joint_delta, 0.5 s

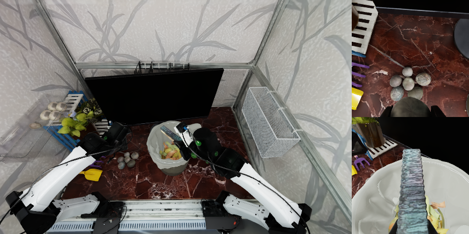R joints 47 55 66 -40 -1 0, 212 -79 336, 60 64 -48, 73 -69 0, 23. L joints -35 69 71 -68 -26 -43, 256 218 245, 57 16 -81, 24 -97 -2, 39. Camera -122 -65 894, 65 -1 -76, -1 -100 0

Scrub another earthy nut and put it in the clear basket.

R500500500500500500477 L490540827415717867461
